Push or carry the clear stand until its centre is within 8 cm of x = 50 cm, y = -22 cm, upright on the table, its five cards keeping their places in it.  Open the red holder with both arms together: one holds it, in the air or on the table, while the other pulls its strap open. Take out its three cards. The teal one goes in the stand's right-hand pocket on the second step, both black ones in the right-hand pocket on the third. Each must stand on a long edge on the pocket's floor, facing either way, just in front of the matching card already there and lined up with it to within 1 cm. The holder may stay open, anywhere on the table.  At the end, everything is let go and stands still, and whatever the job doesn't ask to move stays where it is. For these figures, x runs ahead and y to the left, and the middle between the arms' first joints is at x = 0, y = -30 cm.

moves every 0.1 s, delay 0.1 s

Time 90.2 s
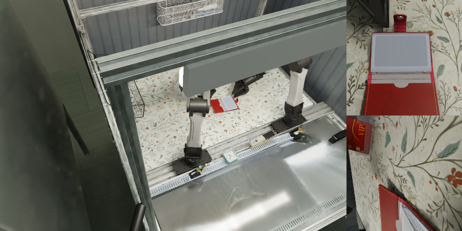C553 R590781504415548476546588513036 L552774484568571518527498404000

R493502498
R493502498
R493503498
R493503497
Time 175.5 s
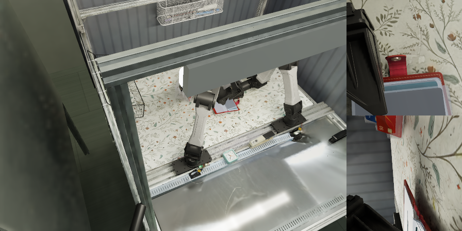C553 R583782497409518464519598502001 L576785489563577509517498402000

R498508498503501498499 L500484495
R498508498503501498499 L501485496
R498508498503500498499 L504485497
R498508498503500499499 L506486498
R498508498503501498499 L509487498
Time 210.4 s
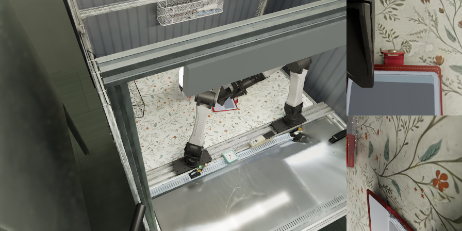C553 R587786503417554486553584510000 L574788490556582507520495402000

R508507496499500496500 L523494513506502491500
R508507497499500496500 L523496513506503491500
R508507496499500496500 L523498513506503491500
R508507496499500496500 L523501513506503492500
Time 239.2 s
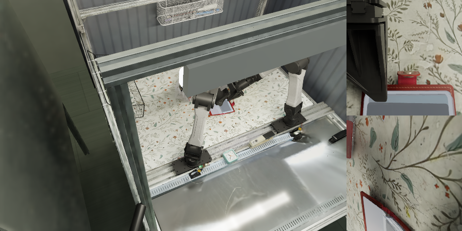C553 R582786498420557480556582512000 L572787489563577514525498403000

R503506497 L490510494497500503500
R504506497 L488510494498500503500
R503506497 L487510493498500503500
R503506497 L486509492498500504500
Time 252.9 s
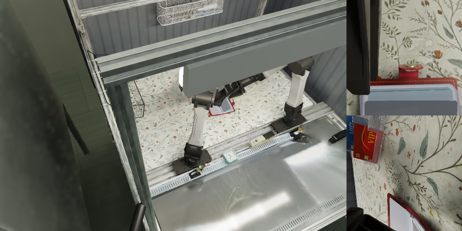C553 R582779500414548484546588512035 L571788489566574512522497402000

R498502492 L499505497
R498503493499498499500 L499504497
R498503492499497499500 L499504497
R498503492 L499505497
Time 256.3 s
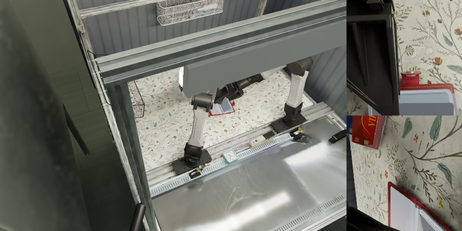C553 R580779495415548478546588514035 L571783490566573517522503402000

hold
hold
hold
hold
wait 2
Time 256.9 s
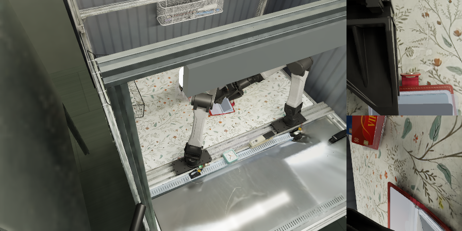C553 R580779495415548478546588514035 L571783490567573516522502402000

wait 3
L491494493498499502500
L483486486496497505500
R496499501499501500500 L470482481496497501500
R493498502498502500500 L460479480498497497500
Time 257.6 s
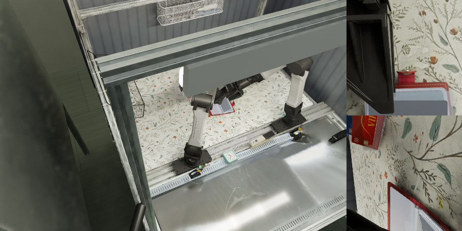C553 R580779495415548479546588514035 L569781487566574515523500403000

R492497502 L460483483500498495500
R489495501 L461488483501500491500
R488493500499501500500 L465490483502503488500
R487492500 L467490482503504486500
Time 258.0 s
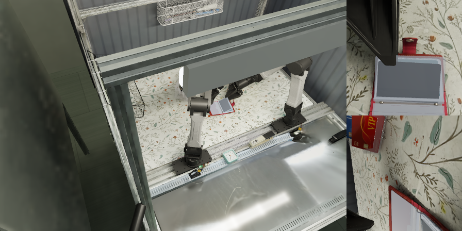C553 R578779496415548479547587513035 L554777483570569519528498404000

R484491498 L478490487503504489500
R481490496 L494491491503505493500
R475491493 L505492494503505496500
R471492493 L507493496502504498500
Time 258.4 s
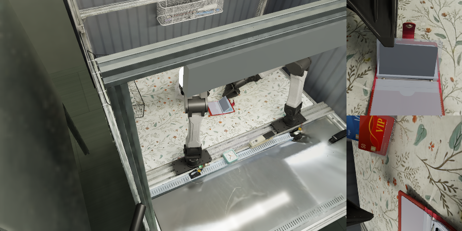C553 R573776495415549479547587513035 L547777482576562520528497404000

R471497494 L504494496502503499500
R474500496499503500500 L503494497
R479502498499503500500 L502495498
R486501500499503500500 L501497499
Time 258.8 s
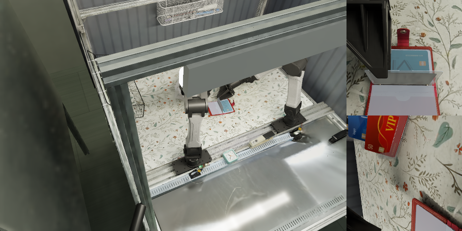C553 R564776492416549478548587512035 L548775481577561519525498403000

R488500500
R489500500
R488502499
R488502498
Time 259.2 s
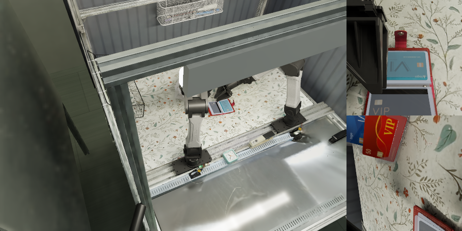C553 R562777492416550479548587511035 L549775480577561519525498403000

R489502498
R489501498
R491500499
R493499500
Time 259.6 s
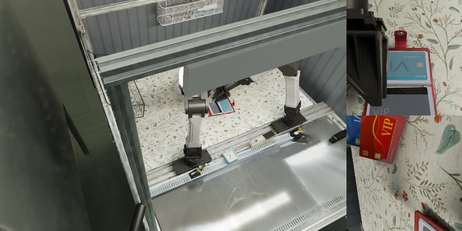C553 R559779492416550479548587511035 L549775480577561519525498403000

R496498500
R497498500
R497498499
R497498499
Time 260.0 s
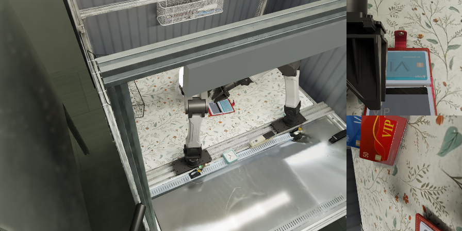C553 R558779492415550480548587511035 L549775480577561519525498403000

R498498499
hold
hold
hold
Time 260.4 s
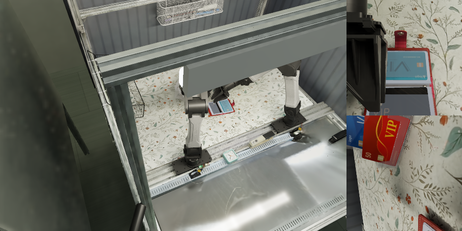C553 R558778492415549480548587511035 L549775480577561519525498403000

R514499504500500501492
R528497509500499501492
R529497507500499501494
R533499510500497504492
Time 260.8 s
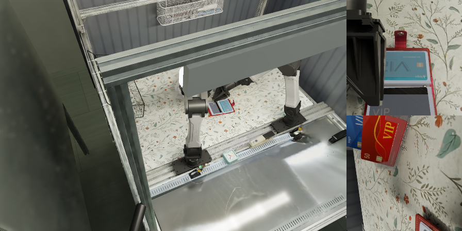C553 R560779494415549481548587510025 L549775480577561519525498403000

R530500507501495506491
R524500502501494506500
R522503502501494506500 L503505502501500501500
R519505502502493506500 L505509503502500501500
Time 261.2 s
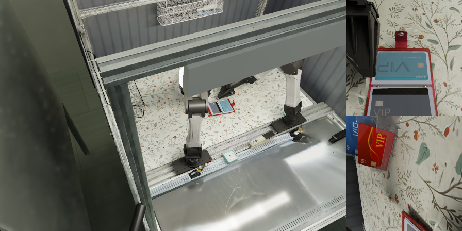C553 R568779499413545481544589511015 L549775481577561519525499403000

R518508501501493506500 L507512504503500500500
R518510501500494505500 L505514502
R513507497500495504500 L504516500500498500500
R509503494500496503500 L504516499500498501500
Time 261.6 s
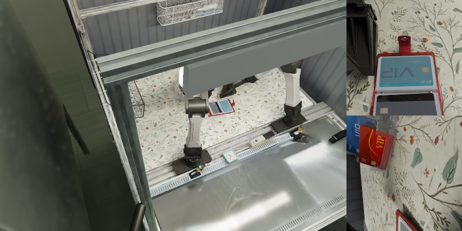C553 R571782501412542479540591513015 L551775483578559521524503403000

R507500493500497502500 L505517499
R507501493499497501500 L504518499500499501500
R508502493 L503517500
R508502493 L502518498
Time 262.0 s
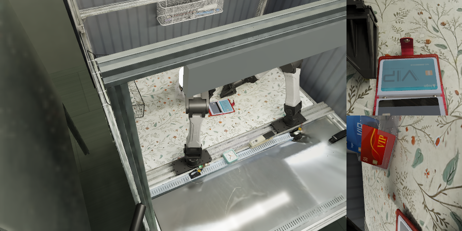C553 R571781501411541478538591515015 L553777484578559523524506403000

R507502494 L501516496
R505501497 L500514495497499501500
R502500499 L499513494497499501500
L499514493496499501500
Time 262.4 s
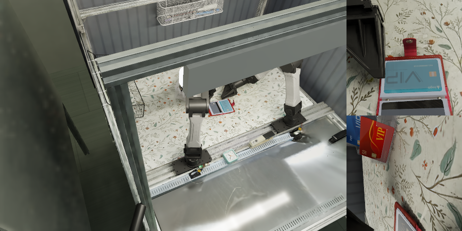C553 R573782500412540476538591515015 L553778485578558524524508403000

L499514492496499501500
L499512493496499501500
L499507496
L500502499
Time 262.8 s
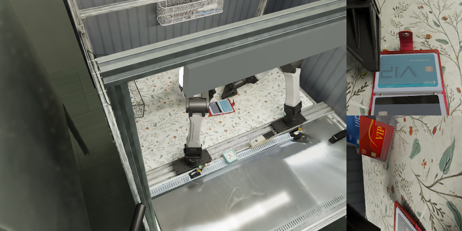C553 R573782500412540475538591514015 L553781483577560523525505403000

hold
hold
hold
hold
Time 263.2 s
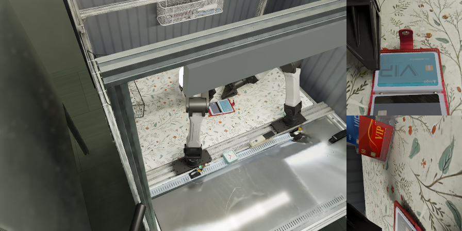C553 R573782500412540475538591514015 L553781483577560523525505403000

R501503500 L498501506499498499500
R501506499499501499500 L496502513499496499500
R502509498498501498500 L495502520499494499500
R502512498497500498500 L494499526499493500500
R501511500 L494494524502495500500
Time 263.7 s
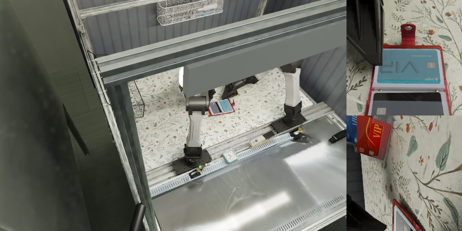C553 R573783499412541475539591513015 L553784485576561523529500404000

R501513499497500498500 L495492519503496500500
R501512499498500498500 L496493512502498500500
R500509500 L496498508
R500507501 L496501507500499500500
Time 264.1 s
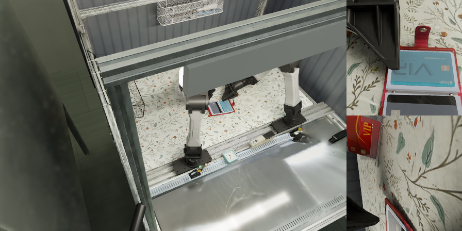C553 R574785498413542474540591511015 L553783488576561525530501405000

R500507500 L496501507
R500507500 L496502506499499500500
R500508500 L496502506
R500507501 L496500507
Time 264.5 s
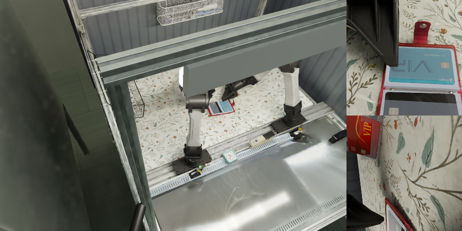C553 R574785498413541474540591511015 L553785487576561523530499405000

R500507501 L496501506500499500500
R500507501 L496502506499499500500
R500507501500502497500 L496502506
R500506501500502497500 L496500506
